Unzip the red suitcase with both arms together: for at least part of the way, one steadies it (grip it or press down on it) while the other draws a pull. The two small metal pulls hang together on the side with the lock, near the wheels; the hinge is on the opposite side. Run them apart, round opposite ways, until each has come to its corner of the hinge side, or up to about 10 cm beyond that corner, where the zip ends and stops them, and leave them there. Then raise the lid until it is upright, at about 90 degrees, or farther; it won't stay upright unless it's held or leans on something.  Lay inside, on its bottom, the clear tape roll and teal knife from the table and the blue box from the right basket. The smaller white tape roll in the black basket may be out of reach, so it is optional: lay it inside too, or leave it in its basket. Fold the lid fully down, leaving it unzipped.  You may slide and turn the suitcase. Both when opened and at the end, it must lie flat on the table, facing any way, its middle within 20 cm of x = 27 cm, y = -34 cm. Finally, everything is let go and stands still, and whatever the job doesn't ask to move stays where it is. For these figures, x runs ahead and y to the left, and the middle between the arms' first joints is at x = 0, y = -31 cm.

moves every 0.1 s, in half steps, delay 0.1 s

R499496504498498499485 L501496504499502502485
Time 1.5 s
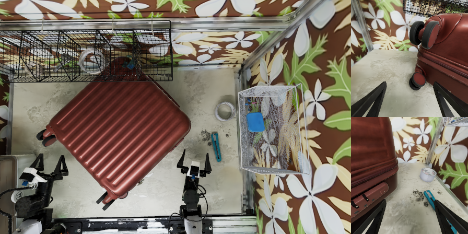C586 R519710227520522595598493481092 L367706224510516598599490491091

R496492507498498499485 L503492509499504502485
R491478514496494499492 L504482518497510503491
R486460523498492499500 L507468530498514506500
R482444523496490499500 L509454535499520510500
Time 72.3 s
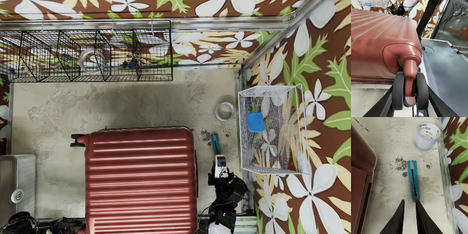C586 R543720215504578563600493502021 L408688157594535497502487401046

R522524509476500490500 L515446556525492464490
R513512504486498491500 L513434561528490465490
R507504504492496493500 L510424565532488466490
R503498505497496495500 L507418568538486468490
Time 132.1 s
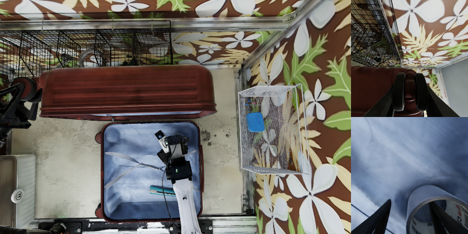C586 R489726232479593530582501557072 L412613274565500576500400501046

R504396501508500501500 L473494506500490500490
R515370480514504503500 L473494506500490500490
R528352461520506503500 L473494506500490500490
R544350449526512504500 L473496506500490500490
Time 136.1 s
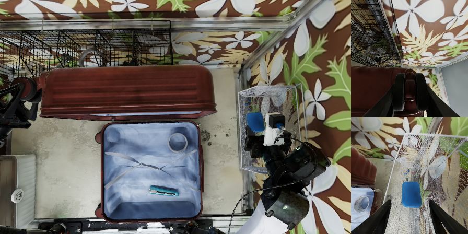C586 R565657252503571570600492503072 L412613274565500576500400501046

R513482506508500494500 L473496506499490502490
R513482506508500494500 L473496506499490502490
R511484506508500496500 L473494506500490500490
R507486504506500496500 L473492506500490500490
R503490505 L473494506500490500490
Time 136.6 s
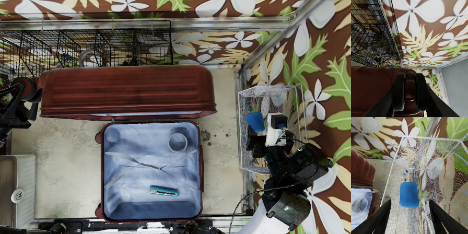C586 R566656252505570571600490503072 L412613274565500576500400501046

R501496503 L473494506500490500490
L473494506500490500490
L473494506500490500490
R498504499 L473494506500490500490
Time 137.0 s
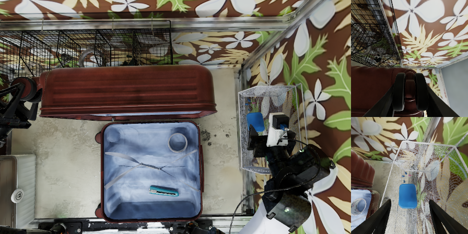C586 R567655253506568573599489503072 L412613274565500576500400501046

R498504499 L473494506500490500490
R498504499 L472496508499490502490
R498504499 L473496506499490502490
R498504499 L473494506500490500490
R498504499 L473492506500490500490
R500504500 L473492506500490500490
R500510500499502504500 L473494506500490500490
R500516500496506507500 L473492506500490500490
R501526503494510513500 L473494506500490500490
R501532504492516516500 L473494506500490500490
R504548508489514515500 L473494506500490500490
R507556511488512511500 L473494506500490500490
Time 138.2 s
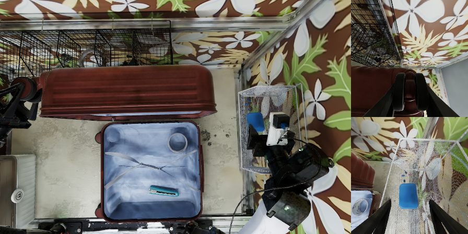C586 R567657253505570571600493500072 L412613274565500576500400501046

R506554513489508507500 L472494508500490500490
R504544514492506504500 L473494506500490500490
R504532514496506501500 L473494506500490500490
R504526512 L473496506499490502490
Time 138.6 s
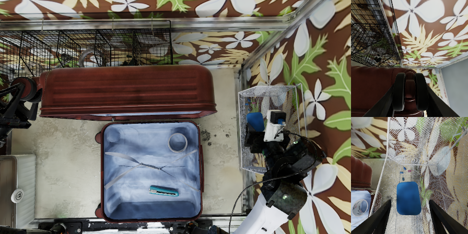C586 R567664254504574567600497497072 L412613274565500576500400501046

R505524510 L473496506499490502490
R503522509497504501500 L472496508500490500490
R504520508 L473494506500490500490
R503522503495504503500 L473494506500490500490
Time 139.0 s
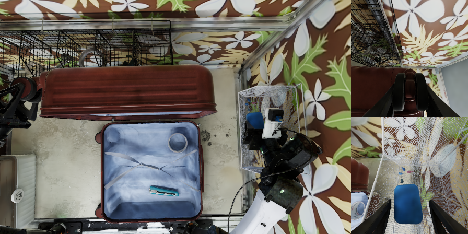C586 R568667256505574567600497497072 L412613274565500576500400501046

R503522503495504503500 L473496506499490502490
R501522503495504503500 L473496506499490502490
R502520501495504503500 L473494506500490500490
R502520501495504503500 L473492506500490500490
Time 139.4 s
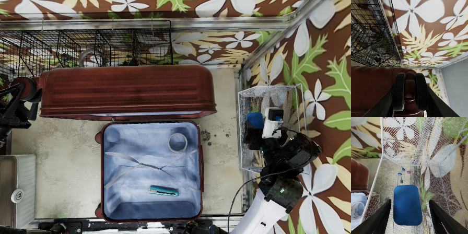C586 R568667256505574568600496497072 L412613274565500576500400501046

R500520500495504503500 L473494506500490500490
R500520500495504503500 L473494506500490500490
R501518498495504503500 L473494506500490500490
R499516496495502503500 L472494508500490500490
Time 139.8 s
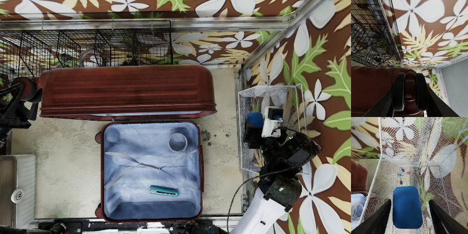C586 R568668257506573568600496496072 L412613274565500576500400501046

R500514494495502503500 L473494506500490500490
R498514493495500503500 L473494506500490500490
R498512493494500504500 L473494506500490500490
R496510492494500504500 L473496506499490502490
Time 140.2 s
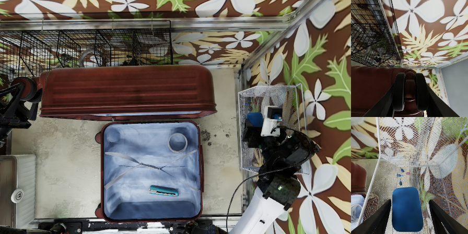C586 R568668257506574567600495495072 L412613274565500576500400501046

R494510494495498503500 L473496506499490502490
R494508494495498503500 L472494508500490500490
R494510494495498503500 L473492506500490500490
R496508494495500503500 L473494506500490500490
R496508494 L473494506500490500490
R496508494 L473492506500490500490
R497506495 L473494506500490500490
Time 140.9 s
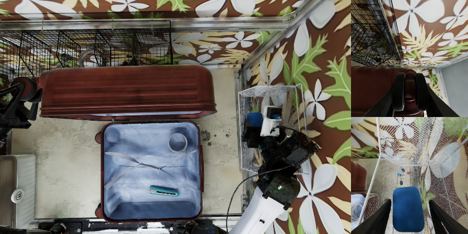C586 R568669257506574567600496496072 L412613274565500576500400501046

R499504497 L473494506500490500490
R499504497 L473494506500490500490
R499504497 L473494506500490500490
R501504498 L473494506500490500490
R501504498 L473496506499490502490
R499504497 L473496506499490502490
L473494506500490500490
L472494508500490500490
L473494506500490500490
L473494506500490500490
R499504497499500502495 L473494506500490500490
R499502497499500502495 L473494506500490500490
R498502499499498502490 L473496506500490500490
R501502498499500502490 L473496506499490502490
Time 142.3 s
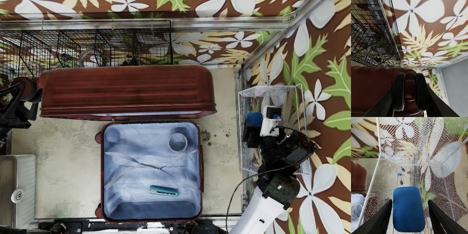C586 R568669257506574567600496496066 L412613274565500576500400501046

R501500498499500502490 L472496508499490502490
R501502498499500502490 L473496506499490502490
R500500500499500502490 L473492506500490500490
R500500500499500502490 L473492506500490500490
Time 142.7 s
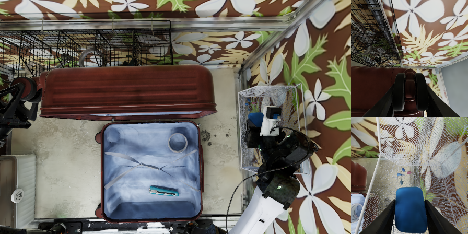C586 R568669257506574567600496496054 L412613274565500576500400501046

R501502498499500502495 L473492506502490501490
R500500500500500500495 L473492506500490500490
R501494498500500500495 L473494506500490500490
R501490496502500501505 L473494506500490500490
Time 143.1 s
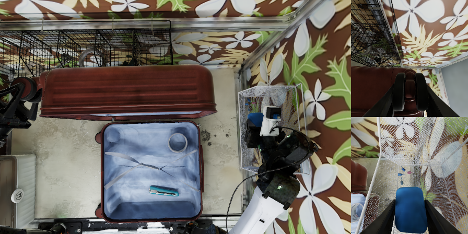C586 R567669257506574566600496496053 L412613274565500576500400501046

R500478494 L473494506500490500490
R501466492505500497500 L473494506500490500490
R501442485509500497500 L473494506500490500490
R503422484515502494500 L473496506499490502490
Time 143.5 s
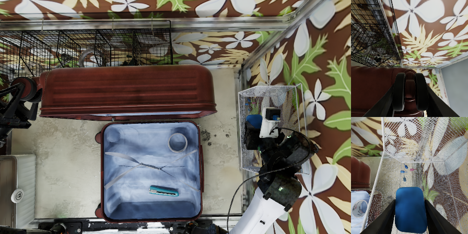C586 R566669255502577564600500497053 L412613274565500576500400501046

R495400484522500492500 L473496506499490502490
R483382488529498489500 L473496506500490500490
R462372494534494486500 L473494506500490500490
R441360495539490484500 L473494506500490500490
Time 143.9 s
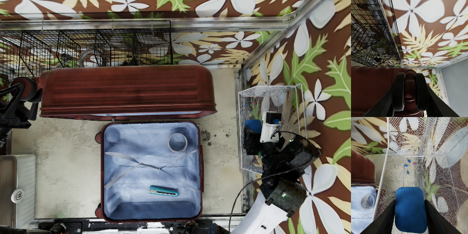C586 R564667251500579561600503496053 L412613274565500576500400501046

R446362497539492484500 L472496508499490502490
R430354496543488485500 L473496506499490502490
R420356501545486485500 L473494506500490500490
R415364495545484485500 L473494506500490500490
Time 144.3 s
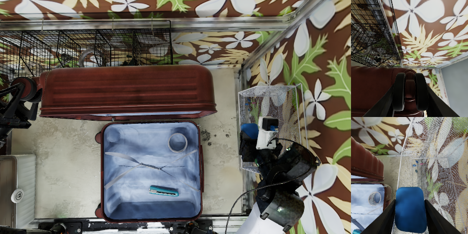C586 R557659247498577563600503499053 L412613274565500576500400501046

R408368486545484485500 L473494506500490500490
R432374490545488485500 L473494506500490500490
R443382481547490484500 L473494506500490500490
R445392475548490482500 L473494506500490500490
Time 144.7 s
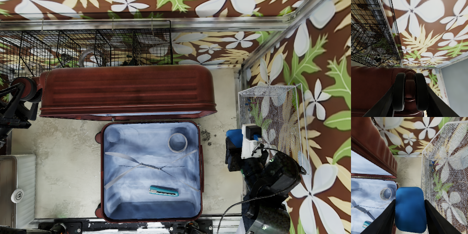C586 R544654242492576565600505506053 L412613274565500576500400501046

R449402477547490484500 L473494506499490502490
R445404475548488482500 L473496506499490502490
R443408481552486482500 L473494506500490500490
R446416491552486482500 L473492506500490500490
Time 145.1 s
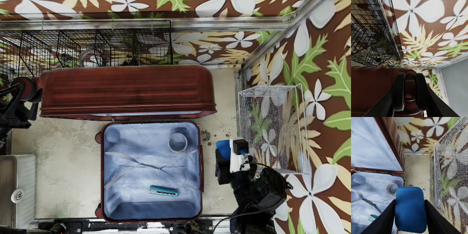C586 R535655233489575565599506511053 L412613274565500576500400501046

R441426501550482483500 L473494506500490500490
R441432512552480484500 L473494506500490500490
R434444514549476485500 L473492506500490500490
R455434521549482485500 L473494506500490500490
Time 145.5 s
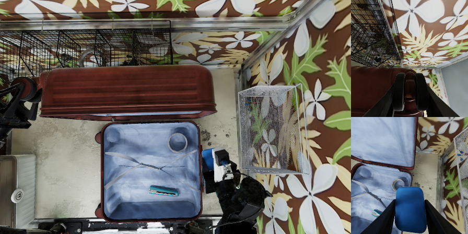C586 R524660227483575564598506519053 L412613274565500576500400501046

R455432527549482485500 L473494506500490500490
R451438532551478485500 L473494506500490500490
R437456530547474486500 L473494506500490500490
R454444531549480487500 L473494506500490500490
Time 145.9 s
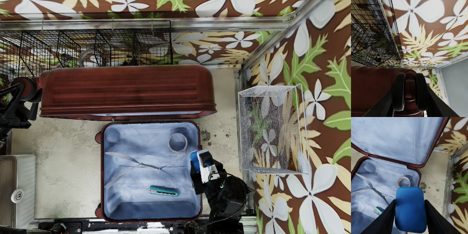C586 R515667224477576561596507528053 L412613274565500576500400501046

R454442537549480487500 L473496506499490502490
R451446540550478489500 L473496506499490502490
R438458541548474489500 L473494506500490500490
R454448542547480490500 L473494506500490500490
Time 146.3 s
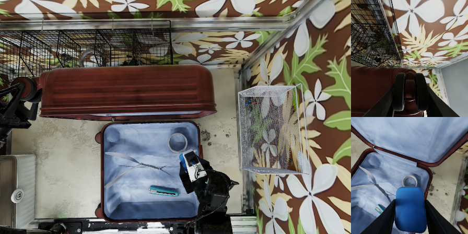C586 R506674223470577556592507538053 L412613274565500576500400501046

R456448544549480491500 L473494506500490500490
R453452547551480494500 L473494506500490500490
R439468543548476495500 L473494506500490500490
R451454545548480495500 L473494506500490500490
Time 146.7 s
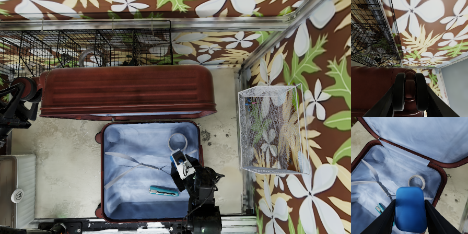C586 R499682222465579551588508548053 L412613274565500576500400501046

R451450551550480496500 L473496506499490502490
R446454556549480497500 L473496506499490502490
R434474554545476498500 L473494506500490500490
R448466554542482499500 L473492506500490500490
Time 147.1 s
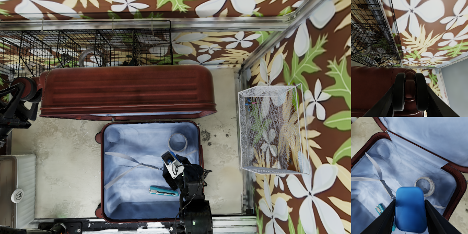C586 R491689221460579547582507557053 L412613274565500576500400501046

R449472559544482500500 L473494506500490500490
R443474563544482500500 L473494506500490500490
R431486561544478502500 L473494506500490500490
R446472562544482502500 L473494506500490500490
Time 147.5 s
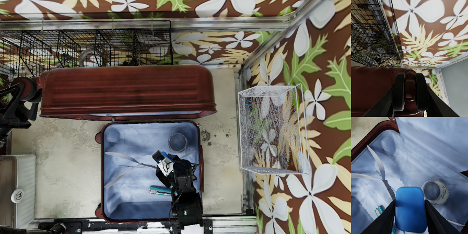C586 R483698220457581541576508564053 L412613274565500576500400501046

R448474569543484504500 L473494506500490500490
R442474578542482506500 L473496506500490500490
R429488580540480505500 L473496506499490502490
R440478573540482507500 L473496506499490502490
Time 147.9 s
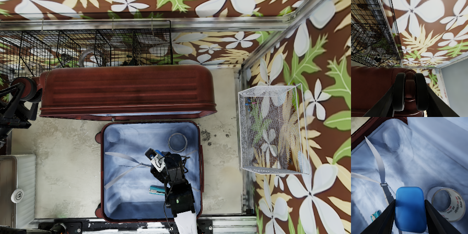C586 R477706221455582535571509570053 L412613274565500576500400501046

R442476578542484508500 L473496506500490500490
R442480584543484510500 L473492506500490500490
R433494587540482511500 L473494506500490500490
R439478581540484511500 L473496506499490502490
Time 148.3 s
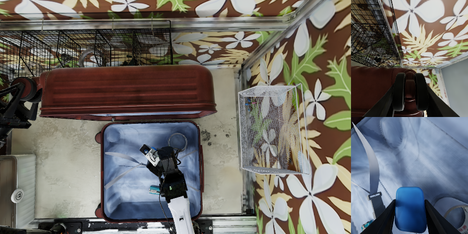C586 R472716223454584529566511574053 L412613274565500576500400501046

R446472579544488515500 L473494506500490500490
R451464578547490516500 L473494506500490500490
R453470579546490515500 L473494506500490500490
R454476569542490514500 L473494506500490500490
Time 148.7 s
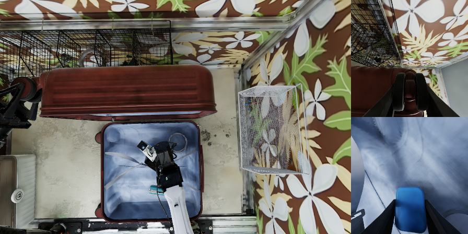C586 R469724226453584527564511576053 L412613274565500576500400501046

R459462566542492514500 L473494506500490500490
R464458564542492512500 L473494506500490500490
R468464559539494511500 L473496506499490502490
R469468555537494510500 L473496506499490502490
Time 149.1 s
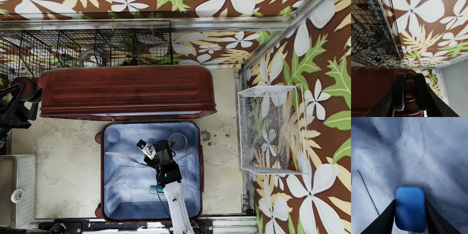C586 R467727228451582528562511578053 L412613274565500576500400501046

R473474550533496509500 L473496506500490500490
R476478547532496506500 L473494506500490500490
R477482545530496506500 L473494506500490500490
R480488542528498503500 L473496506499490502490
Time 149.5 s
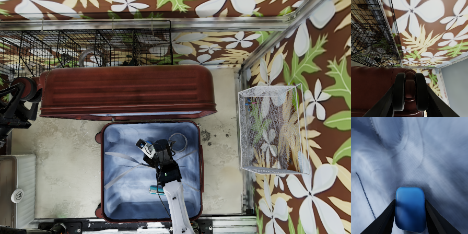C586 R465727229448580530561510579053 L412613274565500576500400501046

R482486540527498503500 L473496506499490502490
R485486539527498503500 L473494506500490500490
R485486537525498500500 L473492506500490500490
R488488536525500500500 L473492506500490500490
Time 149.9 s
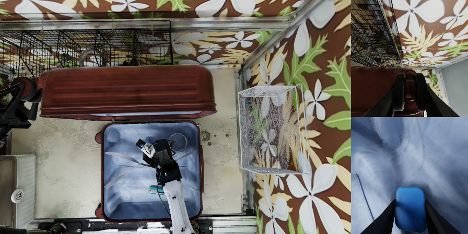C586 R465727230447579531560509579053 L412613274565500576500400501046

R488486536523500499500 L473494506500490500490
R488486536523500499500 L473492506500490500490
R489486534523500499500 L473494506500490500490
R489486534523500499500 L473494506500490500490
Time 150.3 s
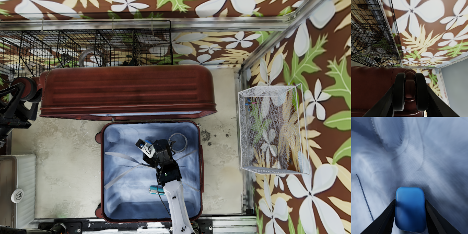C586 R464727230446578532560509579053 L412613274565500576500400501046

R489486534523500499500 L473492506500490500490
R489486534523500499500 L473494506500490500490
R489486534523500499500 L473494506500490500490
R489486534523500499500 L473494506500490500490
R489486534523500499500 L473494506500490500490
R489486534522500499521 L473494506500490500490
R489486534522500499521 L473494506500490500490
R486480535523498501512 L473496506499490502490
R492482535521500501500 L473496506499490502490
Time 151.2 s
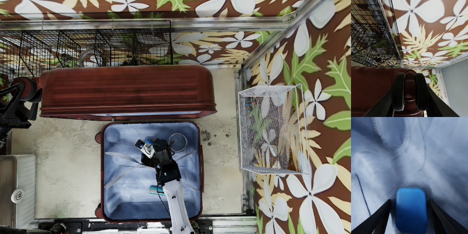C586 R464728230446578532559509580072 L412613274565500576500400501046

R492482531519500500500 L473494506500490500490
R493482527516500501500 L473492506500490500490
R492474523514500503500 L474492502502492501490
R493466521513500504500 L473492497502492501490
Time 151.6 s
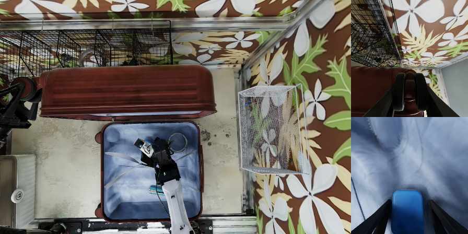C586 R464728232448578535560504580072 L412613274564500576500400501046

R492450516511500506500 L475492492506494502490
R492434516511500506500 L478490484508496501490
R502408507513502506500 L480486472510498501490
R511382497515504507500 L484484461510502501490
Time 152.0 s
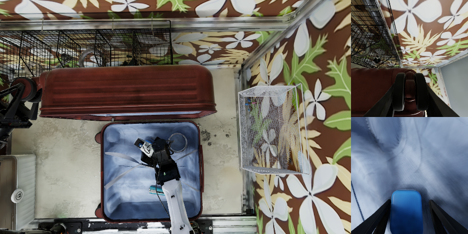C586 R464728232449579535560504580072 L412613274564497577500400496046

R508380501518502508500 L487484462506504502490
R520378496522504511500 L494484456508508503490
R532390487520508511500 L503482448510514501490
R546392477520510511500 L506480437514516503490
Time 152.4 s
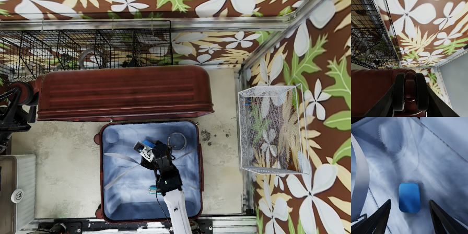C586 R467718229450578538562502579072 L410613272562494578500400492046

R535408482518508510500 L511480442509518503490
R541418484517508512500 L518480434511524504490
R552426484517510512500 L525480424515528505490
R565426477518512515500 L530478409519532506490
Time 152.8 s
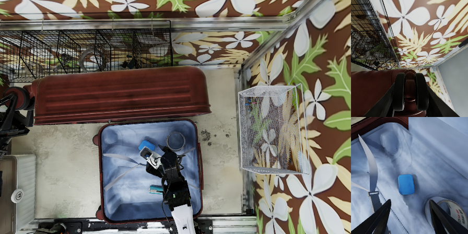C586 R475710225452576544567499574072 L408613269560490579501401487046

R543424485521506513500 L533478414515532505490
R544424489523506514500 L540480410515538507490
R551430492522506516500 L548480400516542508490
R566434486522510516500 L551482386520546509490
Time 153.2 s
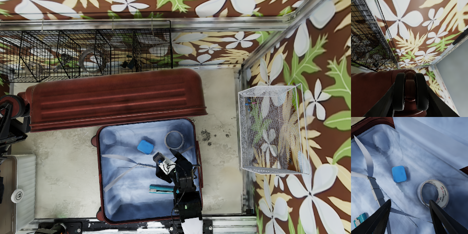C586 R486705222454573551574499568072 L405613264558485580502402480046

R547436492521506513500 L552482393516546509490
R543436491523504514500 L556484390516548509490
R549438493523504514500 L559488387517550512490
R567438489525510515500 L560490377521552513490
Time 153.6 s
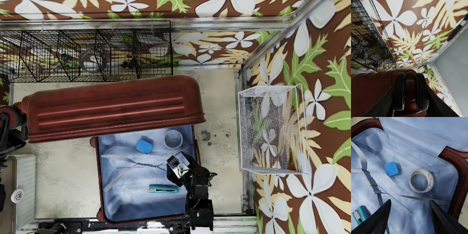C586 R497702220457570557580500560072 L404612258558479579503404473046

R549440493524506510500 L561490387517552512490
R544440489526504511500 L565494387516554514490
R548444489527506509500 L564498382518554515490
R565444484528510511500 L564502372520554515490
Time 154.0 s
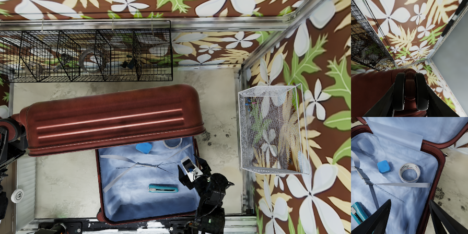C586 R509700218461566564586501552072 L404612251560474576504406465046

R546446490527504507500 L564502384516552516490
R541448490527504507500 L564506389515552518490
R546454488528504505500 L563510388515552518490
R563456483528510505500 L562514377519552519490
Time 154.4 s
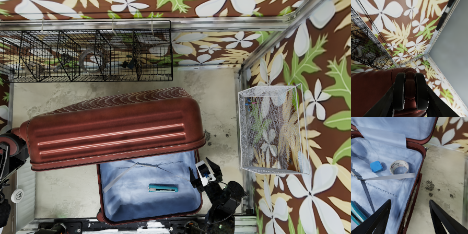C586 R520699216465562570590503543072 L405613243563470572505410457046

R546454490527506503500 L560512389515550520490
R537464489527502503500 L560516389515552520490
R542478487525502500500 L559522387518552523490
R551488485525504500500 L559526380520554523490
